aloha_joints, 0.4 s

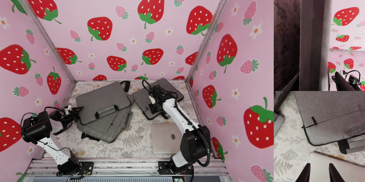R joints 19 90 77 -60 1 0, 327 -199 150, 29 9 -95, 31 -95 1, 35. L joints 32 114 38 45 70 -59, 383 360 60, 74 -65 -17, 12 -12 99, 57. Camera -92 -88 879, 63 1 -78, 0 -100 -2
[0.561, 1.997, 0.655, 0.791, 1.230, -1.035, 0.62, 0.333, 1.564, 1.341, -1.047, 0.014, -0.004, 0.38]

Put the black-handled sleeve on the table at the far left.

[0.560, 2.012, 0.639, 0.887, 1.239, -1.091, 0.00, 0.333, 1.565, 1.341, -1.047, 0.014, -0.004, 0.39]
